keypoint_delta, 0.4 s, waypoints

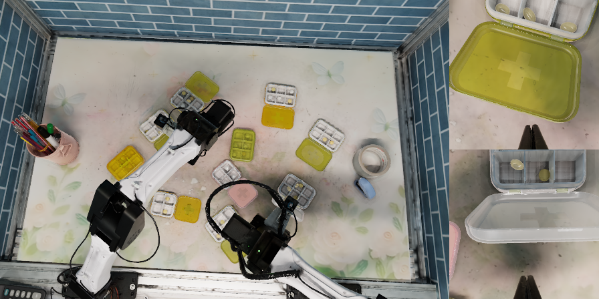R 127 905 3, 25 91 33, 82 -1 -58, 1. L -105 904 223, -28 95 14, 53 3 85, 2. Camera 948, 0 97 23, 100 0 0

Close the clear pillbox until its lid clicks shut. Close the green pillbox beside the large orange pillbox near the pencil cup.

R505512504503493513510493508 L497498504493497503499498510
